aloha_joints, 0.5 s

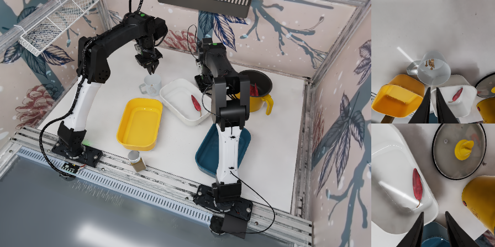R joints 26 120 107 -66 5 -12, 407 -121 116, 18 1 -98, 60 -79 11, 40. L joints -20 135 134 -90 1 -71, 424 152 129, -2 0 -100, 79 -62 -1, 11. Camera -252 -246 842, 53 18 -83, 33 -94 0
[-0.351, 2.354, 2.340, -1.569, 0.011, -1.241, 0.11, 0.455, 2.096, 1.859, -1.160, 0.084, -0.210, 0.43]

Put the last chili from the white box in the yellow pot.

[-0.351, 2.354, 2.340, -1.569, 0.012, -1.241, 0.12, 0.565, 2.097, 1.619, -0.891, 0.123, -0.148, 0.43]
